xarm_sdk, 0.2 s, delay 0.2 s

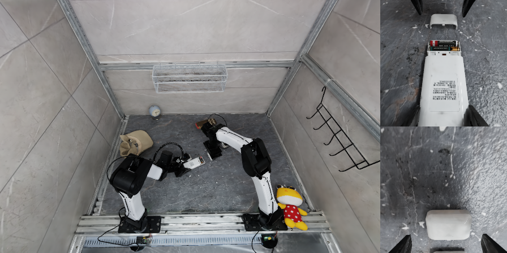R 377 -79 37, 1 2 -100, -92 -38 -2, 77. L 305 75 17, 33 -75 -58, -91 -40 0, 53. Camera -105 55 907, 63 0 -78, -1 -100 -1
right.set_servo_cartesian([376.6, -78.7, 36.7, -178.9, 1.0, -67.7])
right.set_gripper_position(681)
left.set_servo_cartesian([304.7, 74.6, 16.6, 179.8, -54.7, -66.0])
left.set_gripper_position(468)

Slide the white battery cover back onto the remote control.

right.set_servo_cartesian([373.1, -80.0, 19.6, -180.3, 1.2, -67.5])
right.set_gripper_position(686)
left.set_servo_cartesian([304.9, 74.5, 16.4, 179.9, -54.6, -66.0])
left.set_gripper_position(351)
